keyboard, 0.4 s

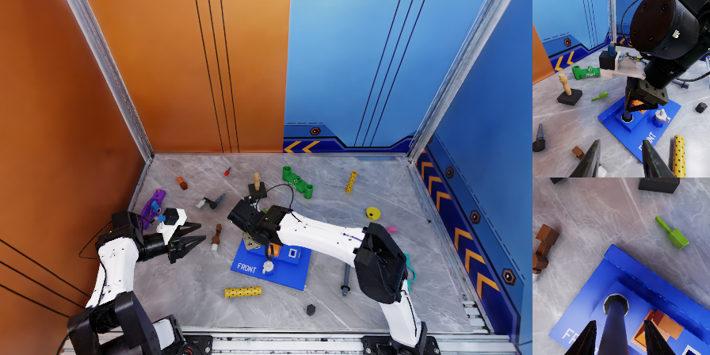R -34 774 435, -12 88 46, 94 -4 33, 40. L -191 667 382, 86 25 45, 46 0 -89, 40. Camera 872, -1 75 66, 100 1 0

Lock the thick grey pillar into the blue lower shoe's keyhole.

R> d9 r26 s17 k1 l1
